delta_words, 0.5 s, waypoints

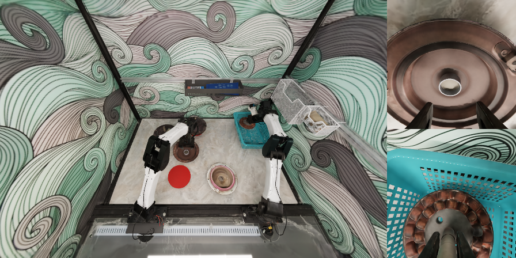R 458 685 678, -10 81 58, 99 0 17, 19. L -45 732 441, -2 100 -2, 100 2 -2, 56. Camera 795, 0 76 65, 100 0 0

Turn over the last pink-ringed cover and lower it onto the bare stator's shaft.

R right 0 tipaway 0 close 19 L right 55 up 37 near 41 tipaway 1 cw 14 open 1
